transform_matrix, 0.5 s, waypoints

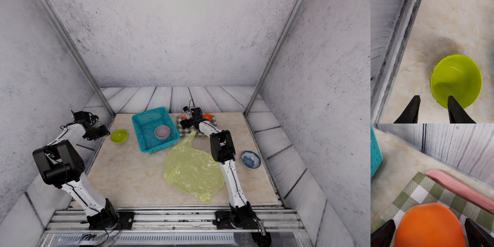R 628 -62 49, 64 46 -61, 58 -81 0, 94. L 455 475 111, 49 0 -87, 30 -94 17, 34. Camera -62 -59 804, 66 0 -75, 0 -100 -1
right matrix: 0.499 0.583 0.640 0.628 0.357 -0.812 0.461 -0.062 0.789 -0.001 -0.614 0.049; gripper: 0.094
left matrix: 0.817 0.300 0.492 0.455 0.346 -0.938 -0.002 0.475 0.461 0.171 -0.871 0.111; gripper: 0.034

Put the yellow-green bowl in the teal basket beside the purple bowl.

right matrix: 0.513 0.588 0.626 0.580 0.404 -0.808 0.428 -0.091 0.758 0.033 -0.652 0.172; gripper: 0.095
left matrix: 0.815 0.300 0.495 0.470 0.347 -0.938 -0.002 0.471 0.464 0.173 -0.869 0.050
